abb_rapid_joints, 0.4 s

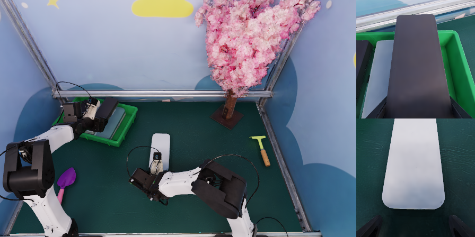R joints 66 112 63 -17 40 56, 275 12 31, 70 -2 -71, -3 -100 0, 92. L joints 5 108 71 -4 16 14, 511 302 120, 74 -22 -63, -29 -96 -1, 68. Camera -132 -54 891, 65 -2 -76, -1 -100 2
T_ROB_R: MoveAbsJ [65.6,112.5,63.3,-16.9,40.0,56.2], vmax, fine, tool0;
T_ROB_R: g_MoveTo 91.8;
T_ROB_L: MoveAbsJ [5.1,108.2,71.5,-4.2,16.2,14.4], vmax, fine, tool0;
T_ROB_L: g_MoveTo 67.8;

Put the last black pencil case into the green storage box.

T_ROB_L: MoveAbsJ [4.8,117.1,69.5,5.5,16.2,14.8], vmax, fine, tool0;
T_ROB_L: g_MoveTo 56.5;
